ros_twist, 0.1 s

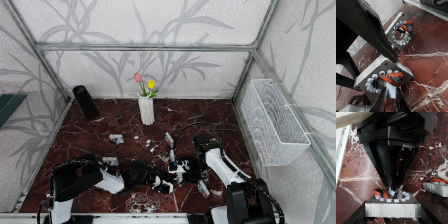R 186 -177 76, -8 54 -84, 99 14 0, 67. L 179 -140 48, 12 -93 -35, -76 14 -63, 14. Camera -102 -110 867, 64 -1 -76, 0 -100 1

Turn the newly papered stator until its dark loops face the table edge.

right_twist: {linear: {x: 0.000, y: 0.000, z: 0.000}, angular: {x: 0.00, y: 0.00, z: 0.00}}
right_gripper: {position: 0.057}
left_twist: {linear: {x: 0.001, y: -0.015, z: 0.004}, angular: {x: 0.00, y: 0.00, z: 0.00}}
left_gripper: {position: 0.013}
